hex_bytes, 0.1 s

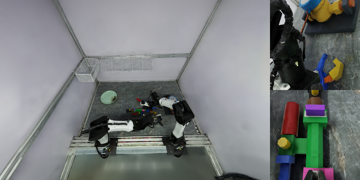R 83 835 411, -73 68 -4, -3 2 100, 8. L 152 728 304, 59 43 68, 32 65 -69, 0. Camera 889, -1 78 62, 100 1 0

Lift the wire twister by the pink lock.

7F88008027CD7F782FFFF800800800800800800FFF
